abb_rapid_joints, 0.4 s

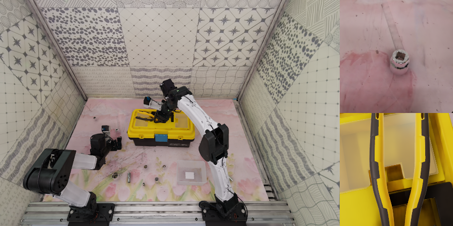R joints 31 125 129 -69 -22 -42, 405 11 201, 14 53 -84, 97 -23 2, 54. L joints -5 90 21 37 -4 -3, 367 282 44, 85 -1 -53, 1 -100 3, 92. Camera -140 -52 873, 65 -1 -76, 0 -100 0
T_ROB_R: MoveAbsJ [31.2,125.0,129.4,-69.4,-22.2,-41.9], vmax, fine, tool0;
T_ROB_R: g_MoveTo 53.7;
T_ROB_L: MoveAbsJ [-5.4,89.8,21.1,36.8,-4.3,-3.3], vmax, fine, tool0;
T_ROB_L: g_MoveTo 92.4;

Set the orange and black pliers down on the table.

T_ROB_R: MoveAbsJ [31.2,125.5,129.9,-69.9,-22.2,-41.8], vmax, fine, tool0;
T_ROB_R: g_MoveTo 11.3;
